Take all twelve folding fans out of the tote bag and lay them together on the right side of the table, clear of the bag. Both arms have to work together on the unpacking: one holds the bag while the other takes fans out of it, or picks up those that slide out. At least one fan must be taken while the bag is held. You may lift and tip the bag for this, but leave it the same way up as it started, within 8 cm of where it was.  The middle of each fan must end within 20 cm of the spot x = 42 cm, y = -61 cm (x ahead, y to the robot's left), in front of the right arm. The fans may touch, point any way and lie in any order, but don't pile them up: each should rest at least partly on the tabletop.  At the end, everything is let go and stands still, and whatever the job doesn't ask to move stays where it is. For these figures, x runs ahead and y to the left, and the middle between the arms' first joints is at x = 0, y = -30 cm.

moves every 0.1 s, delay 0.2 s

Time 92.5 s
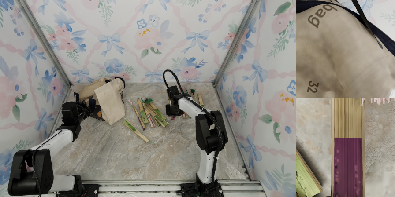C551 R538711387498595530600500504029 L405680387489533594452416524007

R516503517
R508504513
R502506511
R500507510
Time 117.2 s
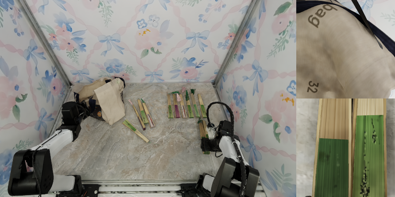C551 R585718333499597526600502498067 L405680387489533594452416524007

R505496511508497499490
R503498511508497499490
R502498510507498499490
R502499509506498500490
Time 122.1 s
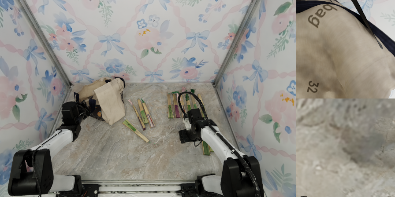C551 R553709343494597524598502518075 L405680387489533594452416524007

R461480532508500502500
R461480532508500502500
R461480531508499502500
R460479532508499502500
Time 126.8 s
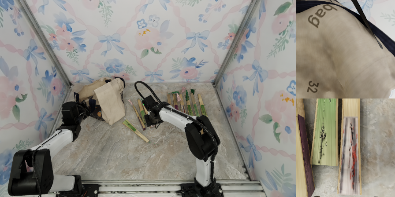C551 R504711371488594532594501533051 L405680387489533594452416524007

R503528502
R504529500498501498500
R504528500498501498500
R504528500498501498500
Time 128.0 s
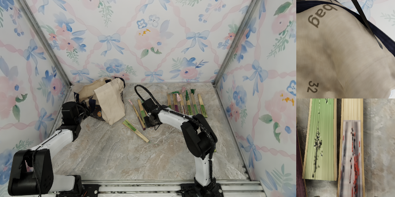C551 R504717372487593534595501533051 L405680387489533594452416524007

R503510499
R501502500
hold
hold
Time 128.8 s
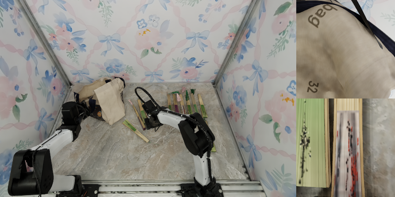C551 R505722372489594531595500532051 L405680387489533594452416524007

R500498500500499500469
R500498500500499500469
R500498500500499500469
R500498500
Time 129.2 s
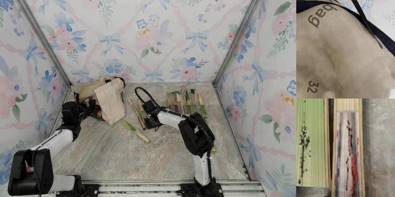C551 R505722372489594531595500532032 L405680387489533594452416524007

R500498500
R500498500
R500498500
R500498500
R499498499
R499498499
R499498499
R499498499
R499498499
R500477499
R501457498
R512454492501502501490
R523460487503504502490
R530476482501505501490
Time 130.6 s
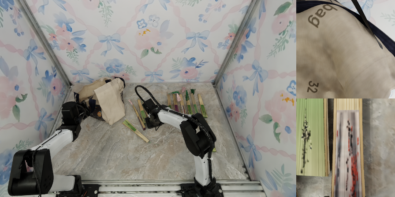C551 R506717371490595530595499532032 L405680387489533594452416524007

R536495477499506500490
R536504477499506499490
R536506477500506500490
R534501481502506501490
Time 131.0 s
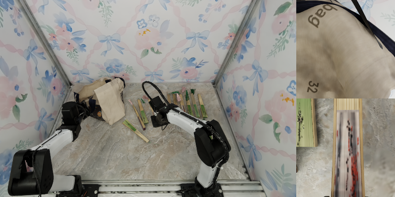C551 R515708365491594532596500528032 L405680387489533594452416524007

R533498485504506502490
R532498486505505502490
R532499485504505502490
R532500485504505502490
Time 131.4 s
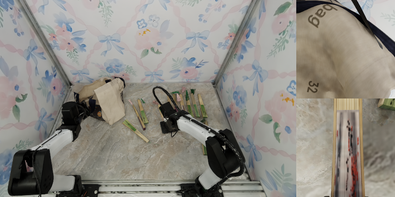C551 R529709356494595531598499521032 L405680387489533594452416524007

R531500485504504502490
R531501484504504502490
R531501483503504502490
R531501484503503502490
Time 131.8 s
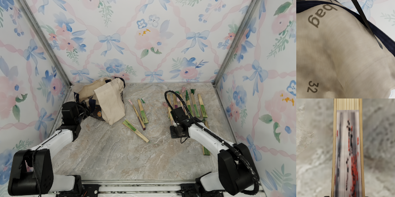C551 R541709350496594533599499514032 L405680387489533594452416524007

R532502483502503501490
R532504480501503501490
R531505478500502501490
R531509477500502501490
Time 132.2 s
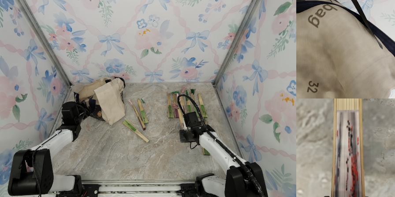C551 R554708344498593537600500507032 L405680387489533594452416524007

R529512479500502501490
R524514481
R516512487500499501490
R508514493500497502490
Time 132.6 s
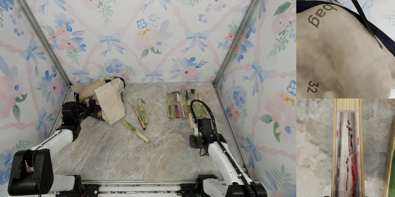C551 R566710337501592538600499499032 L405680387489533594452416524007

R502516498500497502490
R500517500501497502490
R500515504502498501490
R500511506503498501490
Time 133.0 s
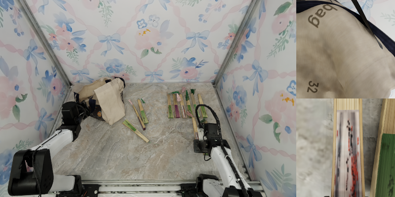C551 R570714332501593536600499499032 L405680387489533594452416524007

R500509507503499501490
R499509507503499501490
R498511507
R498512506
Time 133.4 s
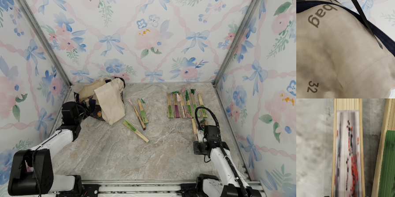C551 R570717332501593536600499500032 L405680387489533594452416524007

R498510506
R498506507
R498504507
R498503506
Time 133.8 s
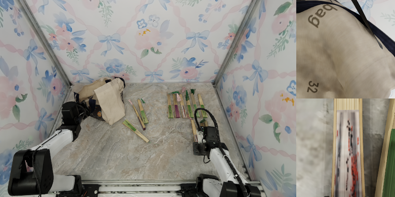C551 R571720332501593536600499500032 L405680387489533594452416524007

R498503505
R498503504
R498503503
R499502503
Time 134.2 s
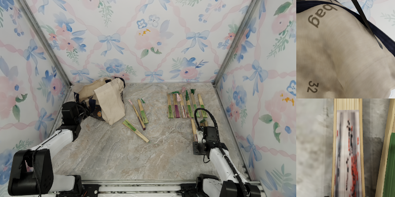C551 R570720333501593537600499500032 L405680387489533594452416524007

R499500502
hold
hold
hold
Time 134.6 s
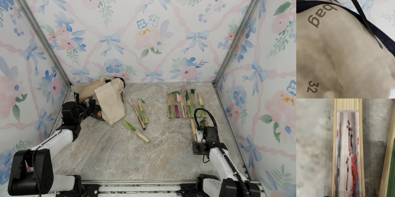C551 R570721333500593538600500501032 L405680387489533594452416524007

hold
R500500500500500500514
R500500500500500500512
R500481500500500500511
R499462499
R484451506500498500500
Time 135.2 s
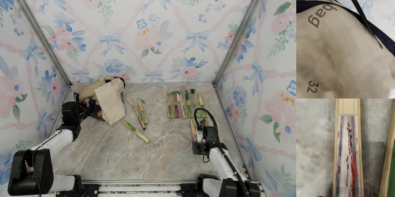C551 R570721333499593538600500501044 L405680387489533594452416524007

R469451511499496500500
R459472507495495500500
R462489504493498500500
R469498505493501499500
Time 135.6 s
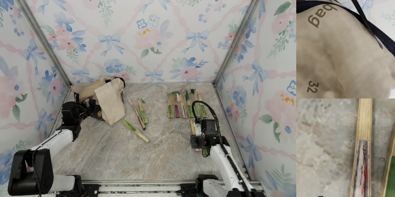C551 R562706339495590543600501509044 L405680387489533594452416524007

R469497510496502498500
R467492516499501498500
R467490518500501498500
R467490520501500498500
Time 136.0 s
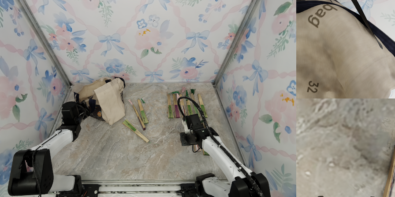C551 R549705340492593535599502516044 L405680387489533594452416524007

R466491521501500498500
R465491521502499498500
R464491522502499498500
R464490522502499499500
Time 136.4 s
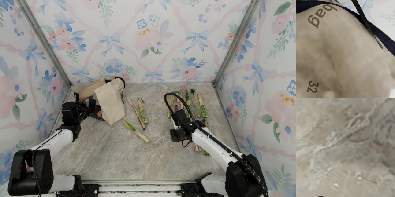C551 R536704344491594533598502522044 L405680387489533594452416524007

R464491522502499499500
R464492521502498498500
R463492520501498498500
R464493519501497498500
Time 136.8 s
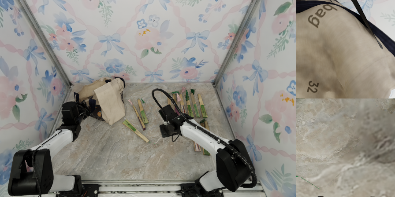C551 R523702350489594532596502527044 L405680387489533594452416524007

R464494518500497497500
R466495516500497497500
R469496514500497496500
R480497509500499496500
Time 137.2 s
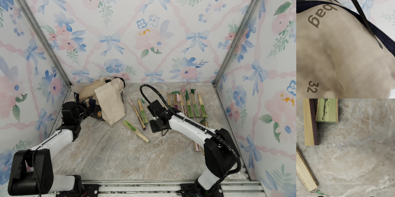C551 R509700357486594532594503534044 L405680387489533594452416524007

R484498507499500496500
R487499507499500496500
R487499507499500496500
R489500505499500496500
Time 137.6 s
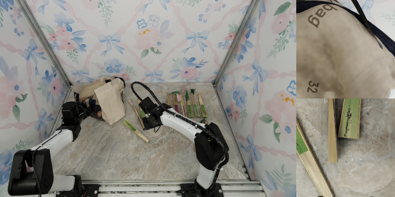C551 R500699360484594532593503537044 L405680387489533594452416524007

R492500503499500496500
R494500503500500497500
R495501503500500497500
R494501503500500497500
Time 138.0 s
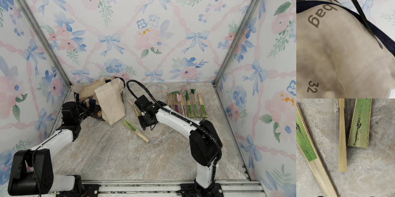C551 R495699362484594531592503539044 L405680387489533594452416524007

R492500504500500497500
R494500503500500497500
R497501501500500496500
R500502500499501496500
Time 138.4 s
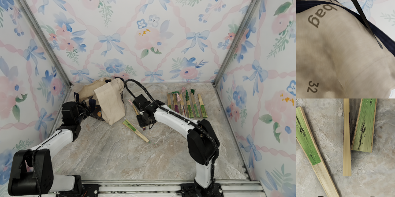C551 R493699363484594531592503540044 L405680387489533594452416524007

R501502500499501496500
R501502501500501497500
R502501500500501497500
R501501500
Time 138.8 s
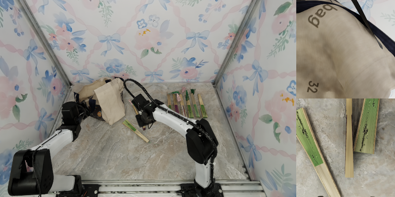C551 R492699363484594530591503540044 L405680387489533594452416524007

hold
hold
hold
hold
